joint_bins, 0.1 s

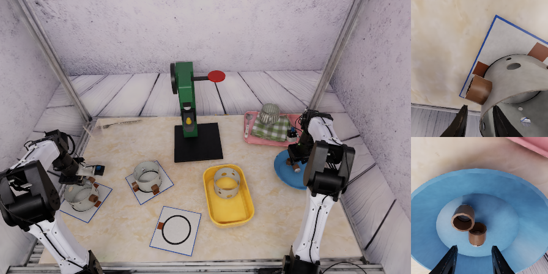R joints -15 129 109 -71 -1 -26, 418 -429 59, -1 0 -100, 17 -99 0, 39. L joints 21 113 84 -57 0 111, 355 450 67, 10 1 -99, -99 -2 -10, 29. Camera -133 -49 875, 65 0 -76, -2 -100 -2

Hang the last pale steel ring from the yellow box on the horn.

128 128 128 128 128 128 115 128 127 130 125 128 128 85
